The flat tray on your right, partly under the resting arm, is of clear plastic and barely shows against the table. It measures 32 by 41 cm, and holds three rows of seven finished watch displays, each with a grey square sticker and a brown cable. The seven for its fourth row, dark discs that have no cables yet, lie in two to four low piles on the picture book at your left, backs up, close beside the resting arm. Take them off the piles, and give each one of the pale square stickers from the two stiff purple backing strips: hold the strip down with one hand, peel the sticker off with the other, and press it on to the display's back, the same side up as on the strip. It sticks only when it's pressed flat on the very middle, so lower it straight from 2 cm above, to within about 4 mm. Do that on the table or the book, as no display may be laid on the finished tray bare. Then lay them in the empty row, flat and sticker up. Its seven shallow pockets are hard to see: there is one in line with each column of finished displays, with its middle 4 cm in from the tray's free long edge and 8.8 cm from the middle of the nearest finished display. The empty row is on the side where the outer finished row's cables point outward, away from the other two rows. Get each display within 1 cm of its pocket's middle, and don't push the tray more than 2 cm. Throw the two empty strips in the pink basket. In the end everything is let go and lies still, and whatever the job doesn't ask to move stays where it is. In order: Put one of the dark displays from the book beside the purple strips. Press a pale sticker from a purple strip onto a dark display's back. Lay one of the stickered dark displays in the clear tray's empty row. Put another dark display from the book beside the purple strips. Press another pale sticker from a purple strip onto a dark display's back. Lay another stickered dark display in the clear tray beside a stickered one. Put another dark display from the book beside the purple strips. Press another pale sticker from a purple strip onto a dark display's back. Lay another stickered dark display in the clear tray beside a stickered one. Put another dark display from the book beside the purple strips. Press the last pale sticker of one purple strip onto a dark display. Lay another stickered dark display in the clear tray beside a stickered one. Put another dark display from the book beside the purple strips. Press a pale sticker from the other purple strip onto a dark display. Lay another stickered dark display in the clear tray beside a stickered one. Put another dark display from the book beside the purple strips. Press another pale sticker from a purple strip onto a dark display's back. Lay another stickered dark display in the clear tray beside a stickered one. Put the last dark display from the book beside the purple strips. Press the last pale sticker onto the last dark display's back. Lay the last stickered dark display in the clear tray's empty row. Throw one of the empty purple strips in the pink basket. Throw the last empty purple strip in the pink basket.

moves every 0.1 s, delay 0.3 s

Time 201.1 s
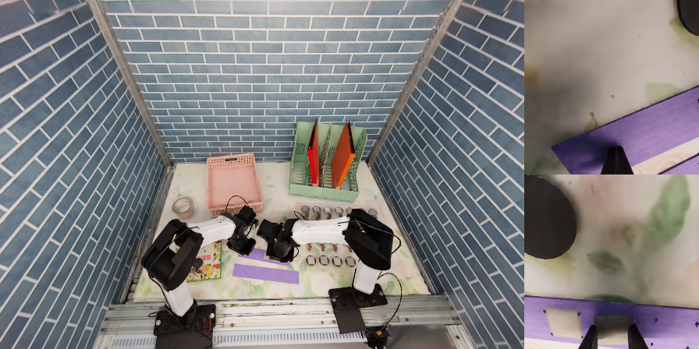C549 R517721330490599505598511485023 L487721337523597499587479455000

R500473499496499488500 L496505495498500502500
R500475500498500491500 L495505494498500503500
R502482498499500494500 L495505494498500503500
R506490496500500496500 L495505494497500503500
